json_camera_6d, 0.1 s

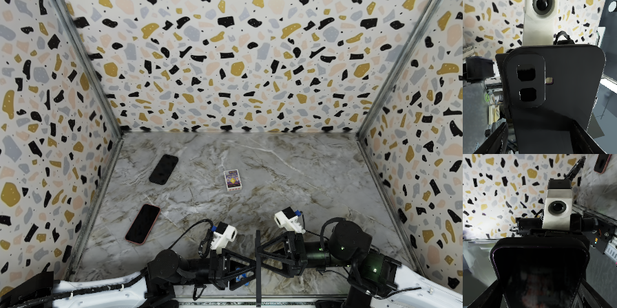R 72 235 590, -100 5 4, 7 64 76, 74. L 48 264 589, 98 -12 -18, -21 -63 -75, 60. Camera 889, 1 -65 -76
{"right": {"position": [0.072, 0.235, 0.590], "rotation": [-0.014, -0.764, 0.645, 0.067, 0.643, 0.763], "gripper": 0.074}, "left": {"position": [0.048, 0.264, 0.589], "rotation": [0.023, -0.767, 0.641, -0.211, -0.630, -0.747], "gripper": 0.060}}

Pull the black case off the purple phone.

{"right": {"position": [0.072, 0.244, 0.601], "rotation": [-0.014, -0.746, 0.666, 0.100, 0.662, 0.743], "gripper": 0.050}, "left": {"position": [0.047, 0.261, 0.585], "rotation": [0.018, -0.766, 0.643, -0.213, -0.631, -0.746], "gripper": 0.060}}
